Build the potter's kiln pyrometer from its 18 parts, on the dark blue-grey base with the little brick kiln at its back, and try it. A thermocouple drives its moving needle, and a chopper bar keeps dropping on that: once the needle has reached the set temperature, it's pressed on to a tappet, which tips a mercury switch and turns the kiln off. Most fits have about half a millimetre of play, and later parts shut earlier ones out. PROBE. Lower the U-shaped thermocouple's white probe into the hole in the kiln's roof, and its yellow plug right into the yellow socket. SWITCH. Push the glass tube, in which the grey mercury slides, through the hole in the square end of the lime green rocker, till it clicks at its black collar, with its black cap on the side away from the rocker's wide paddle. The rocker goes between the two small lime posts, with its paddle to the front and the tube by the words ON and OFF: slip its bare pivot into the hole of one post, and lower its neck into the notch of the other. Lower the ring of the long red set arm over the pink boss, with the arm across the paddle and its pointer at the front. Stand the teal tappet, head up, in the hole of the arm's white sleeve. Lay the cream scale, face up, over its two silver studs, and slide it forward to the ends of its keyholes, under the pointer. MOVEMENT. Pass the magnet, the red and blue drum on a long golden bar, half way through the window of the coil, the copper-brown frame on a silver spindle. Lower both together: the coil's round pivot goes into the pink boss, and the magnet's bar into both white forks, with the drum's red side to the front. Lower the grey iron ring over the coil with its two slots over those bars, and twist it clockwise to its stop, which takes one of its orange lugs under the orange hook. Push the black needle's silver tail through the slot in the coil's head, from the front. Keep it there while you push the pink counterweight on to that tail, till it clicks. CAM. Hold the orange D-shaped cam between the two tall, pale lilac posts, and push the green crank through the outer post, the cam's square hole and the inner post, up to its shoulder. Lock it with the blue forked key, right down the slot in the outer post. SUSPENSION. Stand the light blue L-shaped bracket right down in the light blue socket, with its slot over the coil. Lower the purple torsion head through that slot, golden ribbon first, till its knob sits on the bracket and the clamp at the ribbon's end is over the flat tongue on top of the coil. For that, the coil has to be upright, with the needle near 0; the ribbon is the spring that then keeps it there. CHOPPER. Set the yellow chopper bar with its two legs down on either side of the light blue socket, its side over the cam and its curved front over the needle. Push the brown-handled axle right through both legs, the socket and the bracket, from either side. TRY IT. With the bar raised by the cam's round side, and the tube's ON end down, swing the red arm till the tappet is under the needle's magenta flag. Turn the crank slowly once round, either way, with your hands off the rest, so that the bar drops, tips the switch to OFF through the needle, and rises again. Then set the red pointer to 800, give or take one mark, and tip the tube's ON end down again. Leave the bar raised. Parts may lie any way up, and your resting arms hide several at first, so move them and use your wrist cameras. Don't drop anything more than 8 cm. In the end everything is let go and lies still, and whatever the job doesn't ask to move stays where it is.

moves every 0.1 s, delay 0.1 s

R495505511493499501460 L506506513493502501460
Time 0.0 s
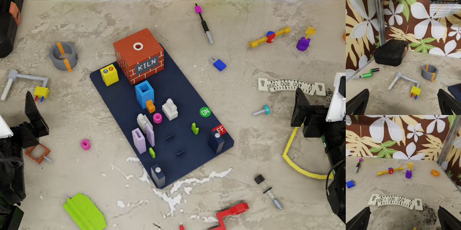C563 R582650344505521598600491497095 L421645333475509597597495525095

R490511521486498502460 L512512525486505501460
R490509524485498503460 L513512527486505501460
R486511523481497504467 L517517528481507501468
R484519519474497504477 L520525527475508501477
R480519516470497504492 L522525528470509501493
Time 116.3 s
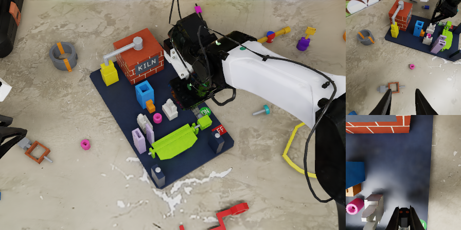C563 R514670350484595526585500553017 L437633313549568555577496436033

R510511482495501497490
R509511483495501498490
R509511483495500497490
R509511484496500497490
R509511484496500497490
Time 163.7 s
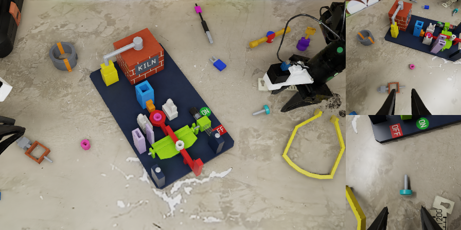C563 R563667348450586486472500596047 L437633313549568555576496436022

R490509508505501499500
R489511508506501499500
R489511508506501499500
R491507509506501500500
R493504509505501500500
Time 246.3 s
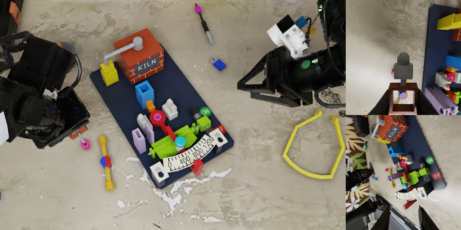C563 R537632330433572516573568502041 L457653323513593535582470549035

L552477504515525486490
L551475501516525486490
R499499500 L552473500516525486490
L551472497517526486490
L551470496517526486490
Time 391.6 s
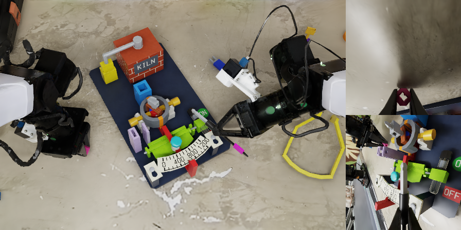C563 R525655321423563492551569552011 L458674318523597497519498598017

L500503502502499503490
L500503502502500503490
L500502502
L500500500500500500490
hold
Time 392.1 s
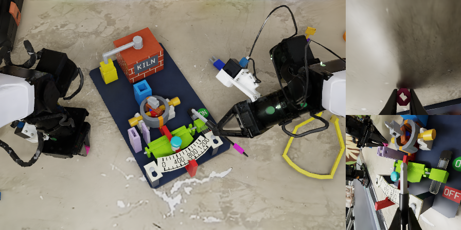C563 R525655321423563492551569552011 L458674318522597498518498598017

L500499500
hold
L500496502501500500519
L501493505503500499519
L501494505503500499516
L502494505503501499500
L500495505503502497500
L497497505502502496500
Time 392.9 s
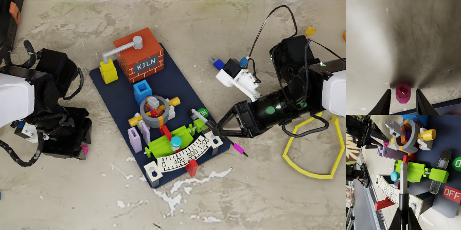C563 R525655321423563492551569552011 L458674318522597498518498598035

L496499504502503494500
L496500502501502496500
L499501499500502498500
L502500498
L502500499
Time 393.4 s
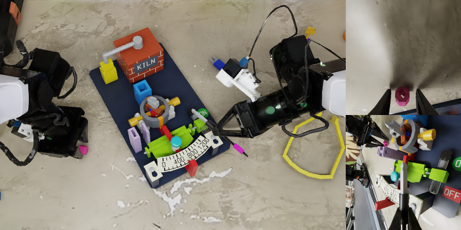C563 R525655321423563492551569552011 L456674319524597499519497598035

L502500499
L502500499
L502500499
hold
hold
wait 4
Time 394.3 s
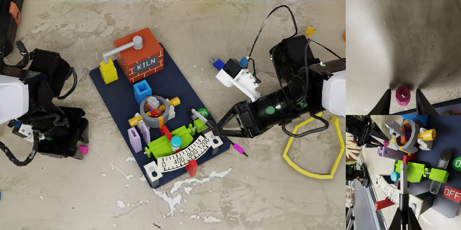C563 R525655321423563492551569552011 L456674318525597498520496598035

hold
hold
L500500500500500500465
L500500500500500500465
L500500500500500500483
L500500500500500500483
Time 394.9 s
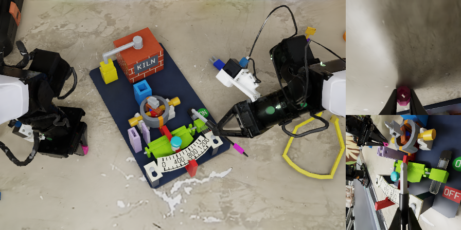C563 R525655321423563492551569552011 L456675318525597498520496598017

L500500500500500500483
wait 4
R487496503499498498490 L500485499499500500490
R473493506499495496490 L501470499498501499490
R464495511501493497490 L509461509504504496490
R464500512502494498490 L518457521512507493490
R477506510501497498490 L518464520513507493490
R490515506500499499490 L523469523516509491490
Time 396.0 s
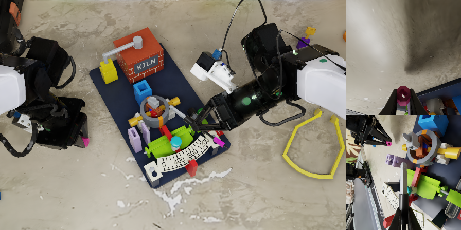C563 R514653323425564485547568557011 L458668321528596500523493597017

R498521503 L527471529519510489490
R501518503 L532470536524512487490
R501515501 L535466541527513486490
R501509502 L537462542529514486490
R501506502 L538460542530514485490
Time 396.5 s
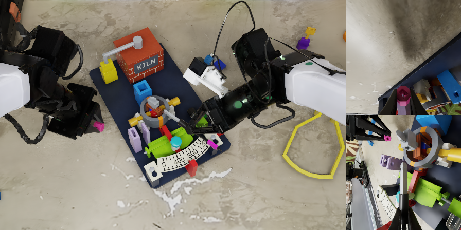C563 R512657323425564485546567558011 L467664328539591512533474591017

R501506501 L538457540530514485490
R502507501 L537456538530514486490
R502506500 L529460531525511489490
R502505500 L527461528524510489490
R501503500 L525462525522509490490
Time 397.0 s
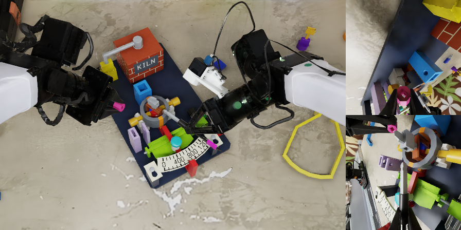C563 R512658323425564485546567558011 L477658337553581525541450576017

L524463524522509490490
L521466520519508491490
L517473517517506493490
L513481514514504494490
L511486511512503495490
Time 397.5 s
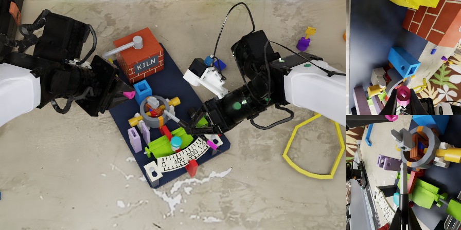C563 R512659324425565485547567557011 L482654342560573532543437565017

L509491509510503496490
L508492509510503497490
L509494509510503497490
L508494508509503497490
L507493507508502497490
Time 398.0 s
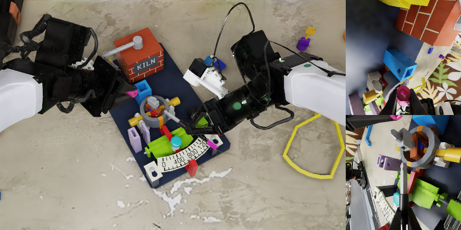C563 R512659324425565485547567557011 L483655343562570535543433560017

L507491508507502497490
L506490507506501497490
L506490507506501498490
L506491506505501498490
L505492505504501498490
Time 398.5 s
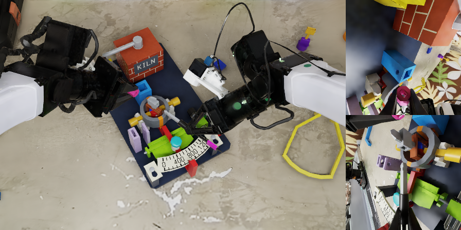C563 R512659324425565485547567557011 L484655344562569536542431559017

L503493504503501498490
L502495503
L501496502
L500497502
L500498501
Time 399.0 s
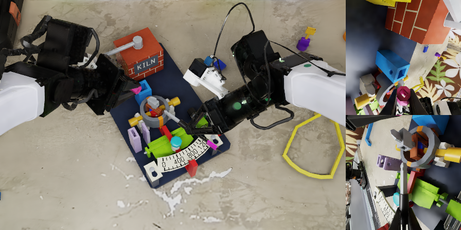C563 R512659324425565485547567557011 L485654345564567538542428556017

L499498501
L499498501
L499498501
L500498501
L500498501
L500498501
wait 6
R498499502499499500490
R496497504499499501490
R494495507
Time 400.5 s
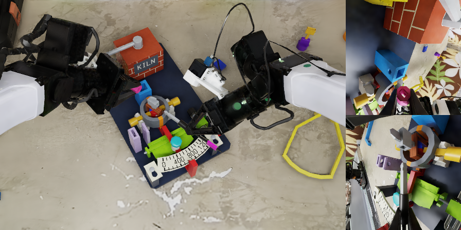C563 R512660323425565485547568557011 L485654345564567538542428555017

R493491509502499503490
R492490510503499503490
R491493509502499502490
R491494509502499502490
R492493507502499502490
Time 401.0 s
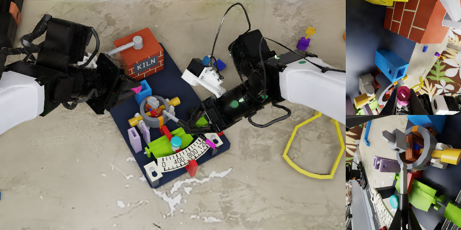C563 R512661325426565484548568556011 L485654345564567538542428555017

R493492505502499502490
R494491505502499502490
R494491505502499502490
R495493503502499502490
R497496500
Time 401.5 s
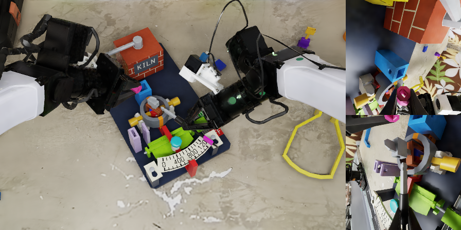C563 R511660326426565484547568557011 L485654345564567538542428555017

R498498499
R499498500
hold
hold
hold
hold
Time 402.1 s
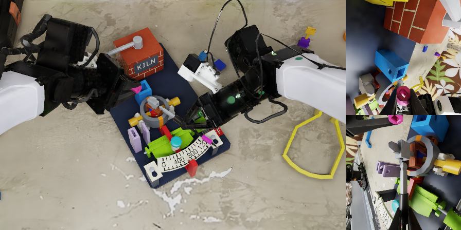C563 R510659326425564484546568557011 L485654345564567538542428555017

R499499501
R498499502
R498500502
hold
R499502500
R500502500
